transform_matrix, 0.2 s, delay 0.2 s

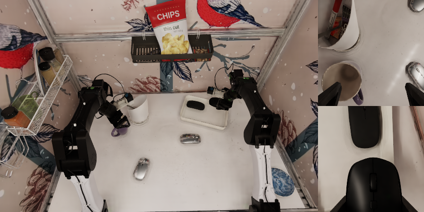R 566 -279 89, 33 23 -92, 90 -38 22, 58. L 411 238 171, 18 -43 -89, -83 -54 10, 86. Camera -107 62 871, 65 0 -76, -2 -100 -2
right matrix: 0.296 0.898 0.326 0.566 0.895 -0.380 0.233 -0.279 0.333 0.223 -0.916 0.089; gripper: 0.058
left matrix: 0.525 -0.833 0.176 0.411 -0.720 -0.544 -0.431 0.238 0.455 0.099 -0.885 0.171; gripper: 0.086

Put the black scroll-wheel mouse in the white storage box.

right matrix: 0.258 0.917 0.305 0.564 0.903 -0.341 0.261 -0.272 0.344 0.209 -0.916 0.085; gripper: 0.047
left matrix: 0.526 -0.832 0.176 0.411 -0.720 -0.545 -0.430 0.237 0.453 0.100 -0.886 0.171; gripper: 0.087
